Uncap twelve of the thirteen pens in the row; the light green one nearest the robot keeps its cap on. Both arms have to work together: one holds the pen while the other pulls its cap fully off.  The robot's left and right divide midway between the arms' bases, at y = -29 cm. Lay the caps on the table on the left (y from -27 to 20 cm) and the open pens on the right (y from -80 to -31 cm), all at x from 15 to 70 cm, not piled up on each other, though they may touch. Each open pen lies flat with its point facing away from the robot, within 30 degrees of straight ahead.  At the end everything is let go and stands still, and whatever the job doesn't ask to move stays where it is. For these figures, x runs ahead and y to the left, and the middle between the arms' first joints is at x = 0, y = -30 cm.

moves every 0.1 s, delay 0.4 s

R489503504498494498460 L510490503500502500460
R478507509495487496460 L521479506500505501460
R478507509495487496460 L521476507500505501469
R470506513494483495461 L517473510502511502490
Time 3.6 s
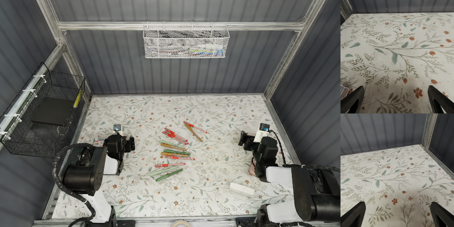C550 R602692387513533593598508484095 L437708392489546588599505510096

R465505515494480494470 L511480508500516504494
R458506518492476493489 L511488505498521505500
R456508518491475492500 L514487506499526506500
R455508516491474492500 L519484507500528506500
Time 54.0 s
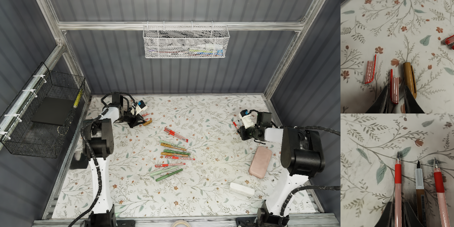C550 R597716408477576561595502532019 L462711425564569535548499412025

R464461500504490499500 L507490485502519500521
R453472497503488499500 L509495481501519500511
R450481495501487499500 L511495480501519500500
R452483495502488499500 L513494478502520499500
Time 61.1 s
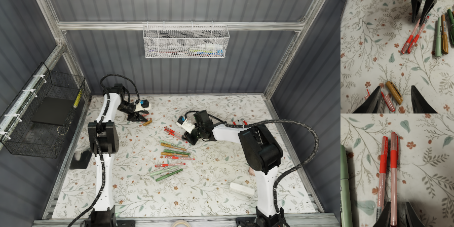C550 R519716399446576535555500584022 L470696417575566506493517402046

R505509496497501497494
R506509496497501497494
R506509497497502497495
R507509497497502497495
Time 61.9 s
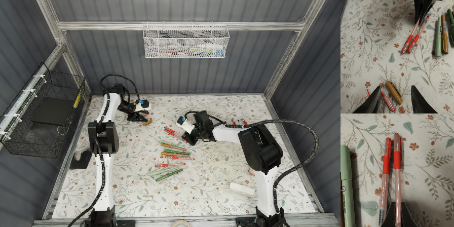C550 R518716398444576534554501584008 L470696417575566506493517402046

R507494498500502498507 L510502492501502500500
R507478498502502499500 L520503485502504499500
R507469498503502499500 L525501481502505499500
R508460495502496499500 L531489482507506499500
R507451495501489501500 L533482483511506499500
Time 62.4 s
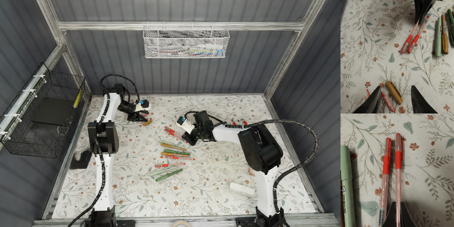C550 R518716398444576534554501584008 L470696417575566506493517402046

R503450498503487503500 L525482486510504499500
R505449495503483504500 L527485487509504499500
R508448491504481506500 L529490486509504498500
R505449492505482507500 L523493486506504499500
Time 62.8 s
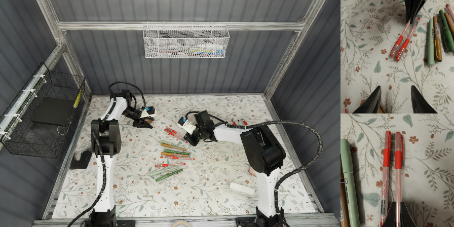C550 R521715395449580531553501585008 L480702408575566499486514402046

R506450490506480508500 L524491485506504499500
R506452489507479508500 L525489486507504498500
R504455490507482508500 L519489486506503499500
R499457497508487509500 L519488491506502499500
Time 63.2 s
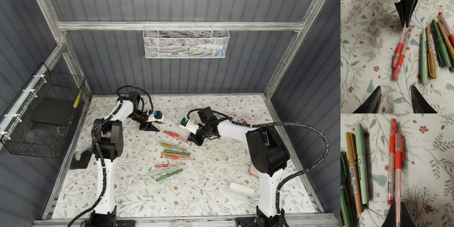C550 R527712391448583519543505590008 L489702402575566497481518403046

R493458502508491509500 L517488497506500499500
R490460506509493509500 L513489498504499499500
R490460508509495509500 L510490498503499500500
R490460511509496510500 L509490498503499500500
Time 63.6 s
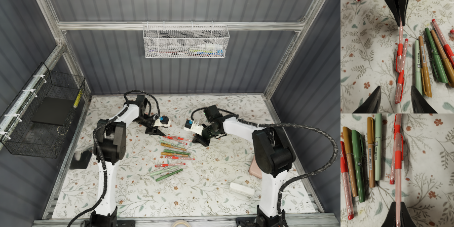C550 R531710386446584510530508595008 L497702397576565495476521405046

R490459511509497510500 L509490497503499500500
R491463511509497509500 L508491496503499500500
R494474507506498506500 L508490497503499500500
R496490503503499503500 L507489498504499500500
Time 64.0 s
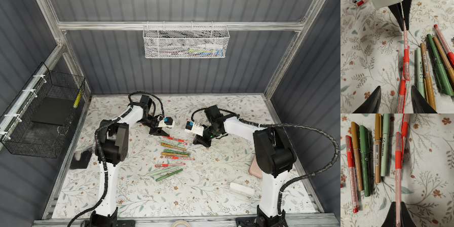C550 R531709385446584508526508596008 L501702397576565496476522405046

R499502501 L507489498504499500500
R501505500 L505489498503499500500
R501505500 L502489499503499500500
R501505500 L500488499503499500500
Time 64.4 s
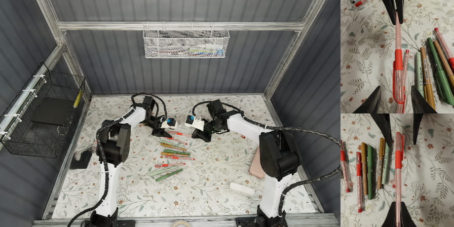C550 R528698388439578513523502597008 L504703396576565496477521405046

R501505499 L498488500503499500500
R501506499 L498488499503499500500
R501506499 L499489499503500500500
R501505498 L499490499503500500500
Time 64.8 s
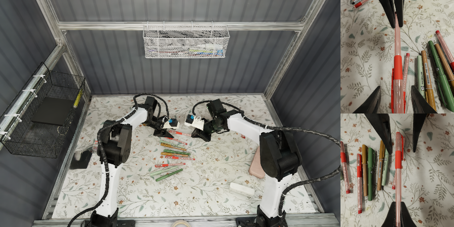C550 R528698388438578513523502597008 L506703395576565496477521405046

R501505499 L499493500
R501504499
R501503500 L499503499
R501503500 L500503499
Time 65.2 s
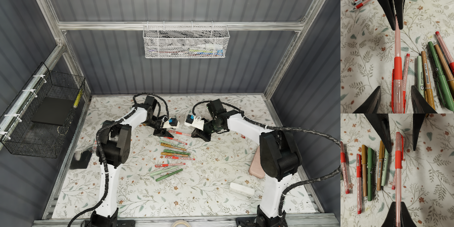C550 R528698388438578513523502597008 L505700395576565498477523405046

R501503500 L500502500
R501503500
R501503500
R501503500
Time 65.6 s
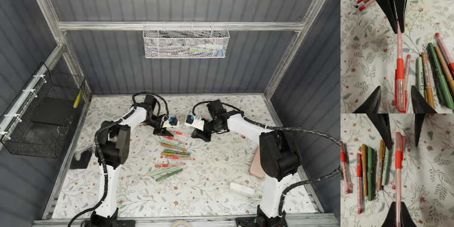C550 R528699388438578513523502597008 L505700395576565498477524405046

R501502500
hold
hold
hold
R500500500500500500490 L500503498
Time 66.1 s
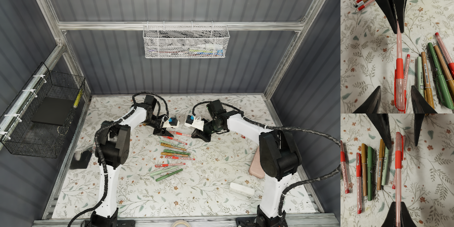C550 R528699388439578513524502597008 L505700395576565498477524406046

L499505496
L499505497500500499460
L499504497500500499460
L500500499501500499475
L501499499501501499490
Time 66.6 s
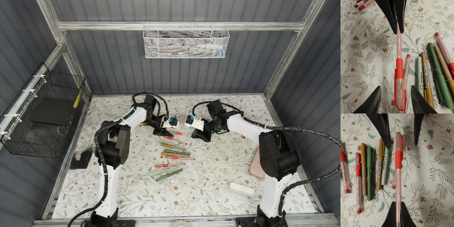C550 R528699388439578513524502597008 L505700395576565498477524406046

L501499498501501499490
L501498498501500499490
R507503497497502497493 L492500503501498502490
R515505496495503494493 L484500507501496505490
